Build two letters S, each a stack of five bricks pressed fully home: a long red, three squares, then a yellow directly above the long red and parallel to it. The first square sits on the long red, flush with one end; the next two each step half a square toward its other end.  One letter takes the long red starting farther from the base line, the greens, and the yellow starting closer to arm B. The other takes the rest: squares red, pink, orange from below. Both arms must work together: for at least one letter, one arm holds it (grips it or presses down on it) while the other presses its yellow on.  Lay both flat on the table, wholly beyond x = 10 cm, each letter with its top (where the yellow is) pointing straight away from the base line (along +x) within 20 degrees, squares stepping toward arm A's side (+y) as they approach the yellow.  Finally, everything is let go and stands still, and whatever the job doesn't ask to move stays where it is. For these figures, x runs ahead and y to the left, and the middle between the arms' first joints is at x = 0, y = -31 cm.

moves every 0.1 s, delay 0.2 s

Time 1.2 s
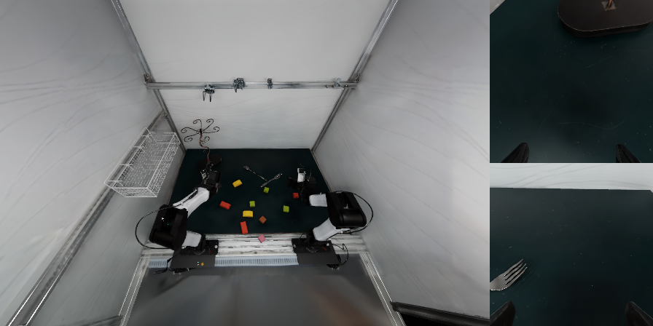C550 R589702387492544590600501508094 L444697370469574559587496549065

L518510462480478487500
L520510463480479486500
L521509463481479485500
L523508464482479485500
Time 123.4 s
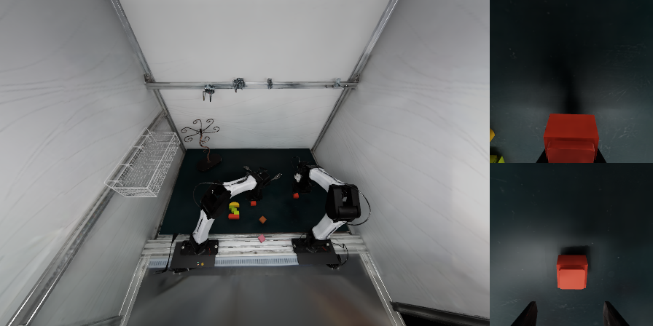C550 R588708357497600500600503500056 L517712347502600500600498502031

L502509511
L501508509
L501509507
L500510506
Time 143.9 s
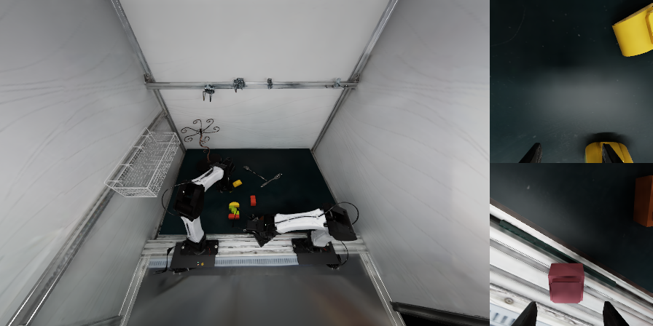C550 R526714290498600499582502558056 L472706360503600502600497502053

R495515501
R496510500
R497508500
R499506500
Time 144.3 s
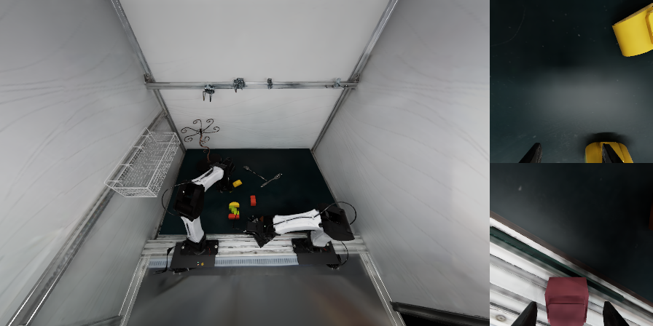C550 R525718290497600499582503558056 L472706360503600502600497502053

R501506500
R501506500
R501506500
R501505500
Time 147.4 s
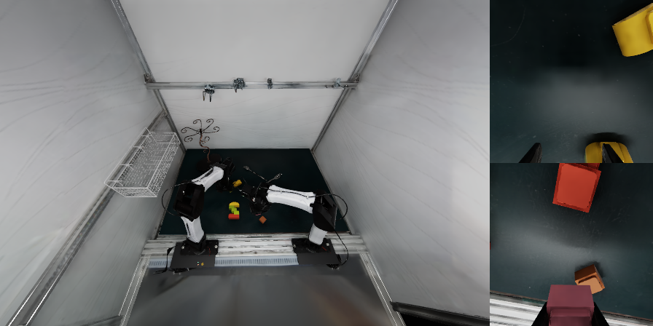C550 R519702323497600500596503527031 L472706360503600502600497502053

R492493535501508502490
R493496531501508502490
R494499526501507502490
R492500527501507502490
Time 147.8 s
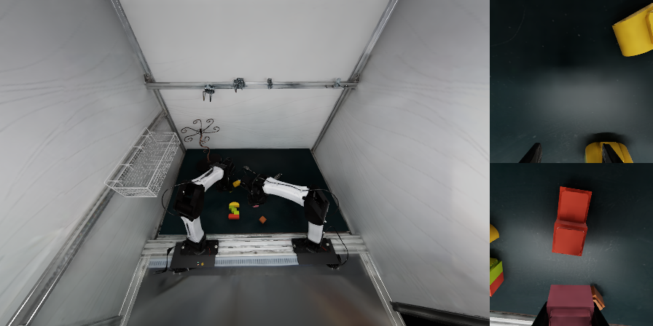C550 R517701336496600500598504517031 L472706360503600502600497502053

R493501526501507502490
R493499523501507502490
R494499517501506502490
R494500513501505502490
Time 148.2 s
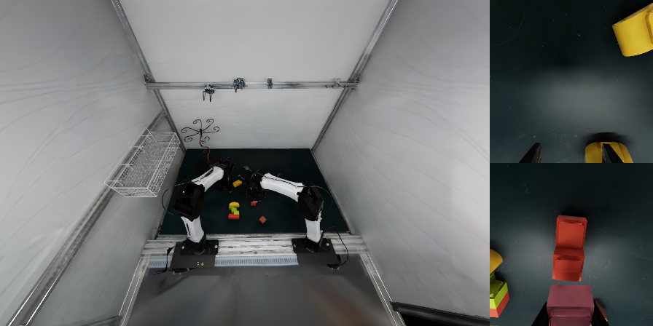C550 R515703343496600501599504511031 L472706360503600502600497502053

R495501511501504502490
R495502512501504502490
R494501513502504503490
R493501514502504503490
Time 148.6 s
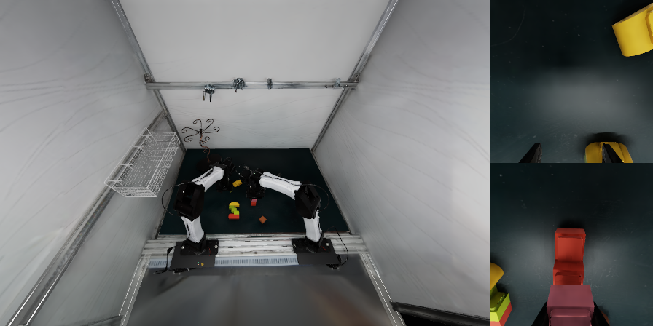C550 R515704345497600500600503508031 L472706360503600502600497502053

R493499513503503503490
R492498511503502504490
R493496509503502504490
R493496508503502503490
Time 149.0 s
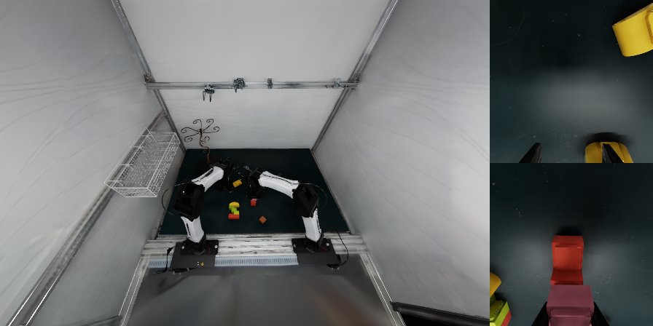C550 R515706346497600500600503506031 L472706360503600502600497502053

R494496508502502503490
R495496507502502503490
R495496507502501503490
R497498505
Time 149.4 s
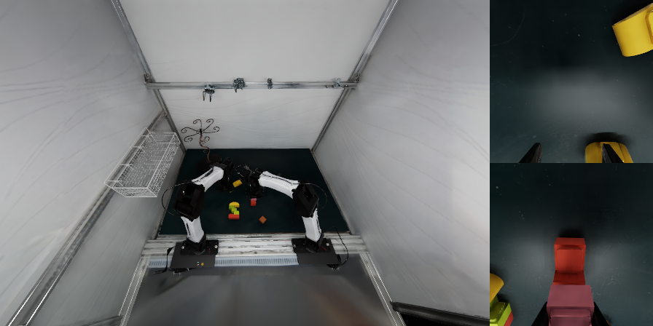C550 R514706347496600501600504506031 L472706360503600502600497502053

R497498503
R498498501
hold
hold
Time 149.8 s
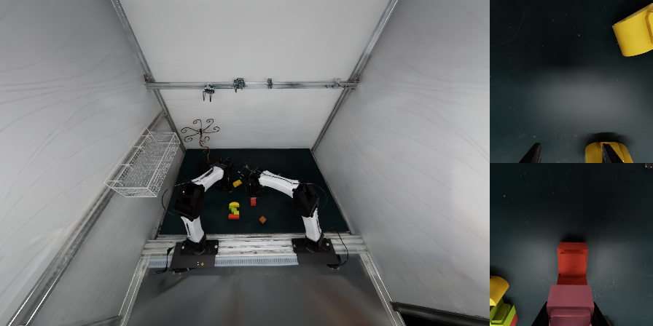C550 R513705349495600502600505505031 L472706360503600502600497502053

hold
R501502498
R502505497499500499490
R502507497
R502509497
R503509497
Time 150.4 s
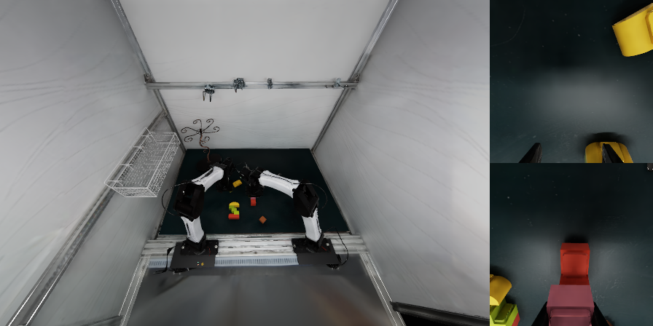C550 R513705349494600502600506505031 L472706360503600502600497502053

R503509496
R504509495
R505509495
R505508495498500497490
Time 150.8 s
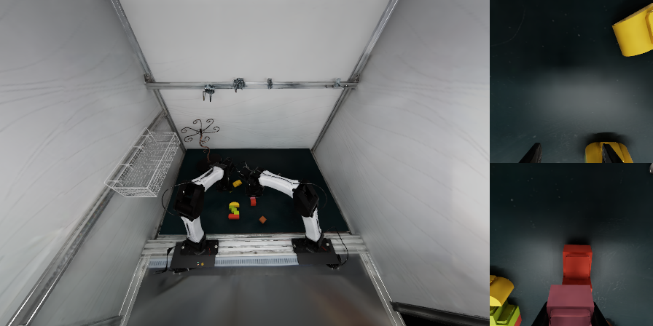C550 R512705349493600503600507505031 L472706360503600502600497502053

R505508495498500498490
R504506496
R503504497
hold
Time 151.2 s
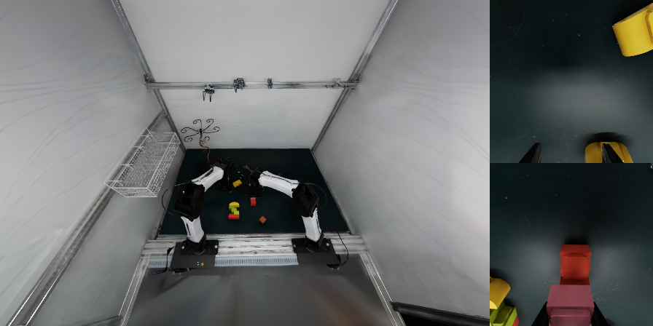C550 R514707348495600501600505505031 L472706360503600502600497502053

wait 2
R500502499
R500504499500500499490
R500505499499500498490
R500505500
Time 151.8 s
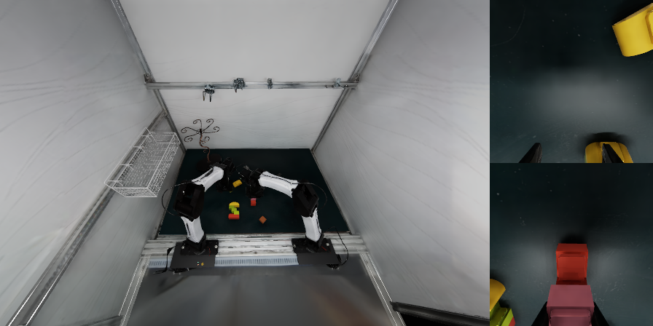C550 R514708348495600501600505505031 L472706360503600502600497502053

R501506500
R500507500499500498490
R501509500
R502511499498500497490
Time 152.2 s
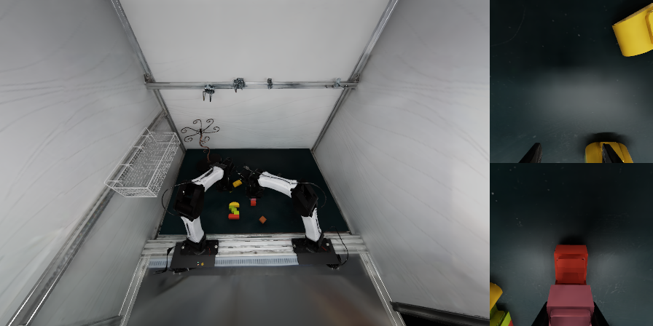C550 R514709348496600500600504504031 L472706360503600502600497502053

R501511500498500497490
R501510499498500497490
R501507499
R501507499
R501507499
R501507499
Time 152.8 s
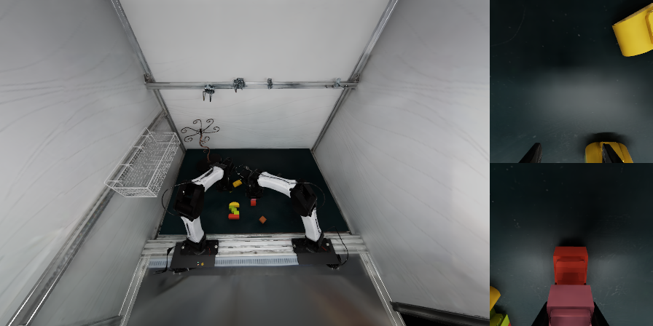C550 R514710348496600500600504504031 L472706360503600502600497502053

R501507500
R501507500
R502507499
R502507499
R502507499
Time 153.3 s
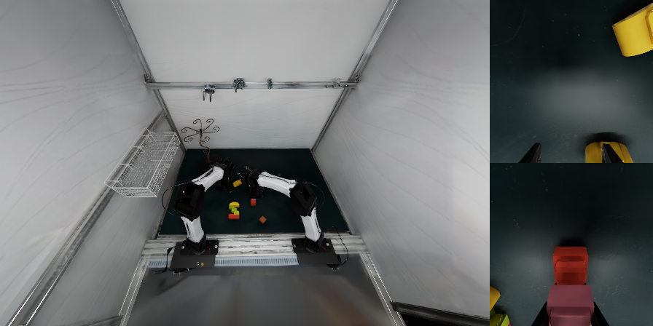C550 R514710348497600499600503504031 L472706360503600502600497502053

R502507499
R502507499
R501505499
R501503499500500499490
R500501500
R500500500500500500490
R500501501500500500526
R500501501500500500526
R500501500500500500523
R500498500
R499494500
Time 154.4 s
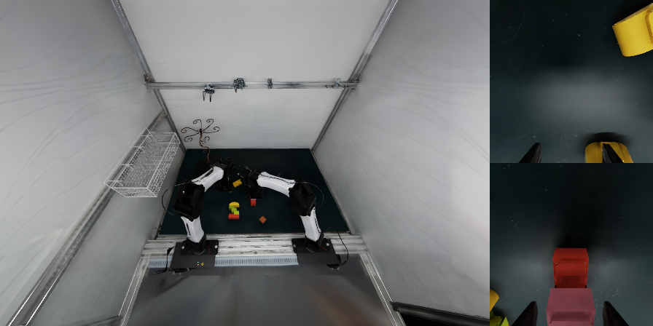C550 R514712348498600498600502504055 L472706360503600502600497502053

R499494501
R499484501
R500474501
R499459500502500502500
R498447500503500502500
R499454499503500502500
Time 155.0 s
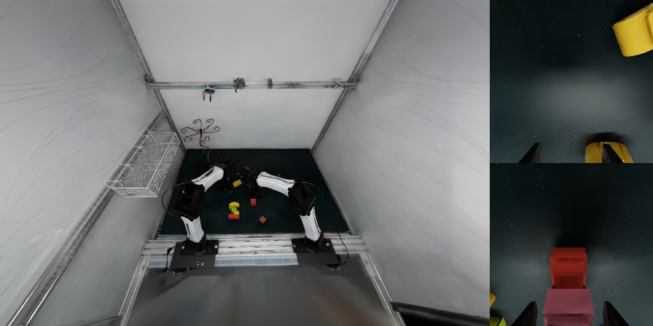C550 R514709348498600498600502504055 L472706360503600502600497502053

R500460494507500501500
R500467488510500500500
R496478483517500499500
R493487481522500500500
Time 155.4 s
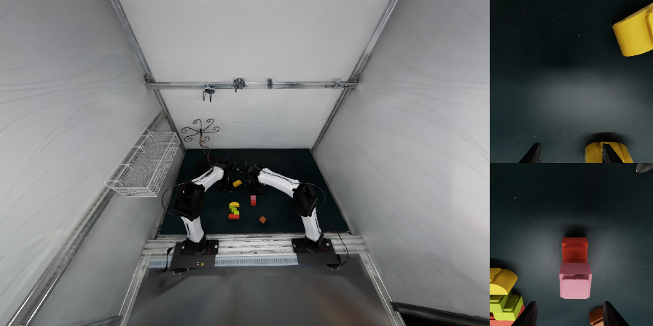C550 R512700348496600502600504504055 L472706360503600502600497502053

R491496483527501500500
R486498490530503502500
R483497495533504504500
R482495497534504506500
